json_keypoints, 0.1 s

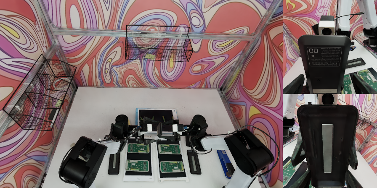R 292 -17 185, 1 100 -1, 93 0 37, 58. L 278 4 205, -1 -100 -1, -94 2 -34, 79. Camera -87 114 894, 66 -4 -75, -3 -100 3
{"right": {"points": [290.8, -137.1, 185.8, 255.5, -17.0, 170.4, 327.8, -17.3, 199.2]}, "left": {"points": [279.5, 124.0, 206.5, 231.3, 4.8, 188.5, 324.8, 3.3, 221.8]}}

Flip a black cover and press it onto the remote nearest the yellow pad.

{"right": {"points": [290.8, -137.1, 185.7, 274.6, -17.1, 178.0, 308.6, -17.2, 191.6]}, "left": {"points": [281.8, 123.1, 211.4, 233.9, 3.7, 193.4, 326.8, 2.5, 229.3]}}
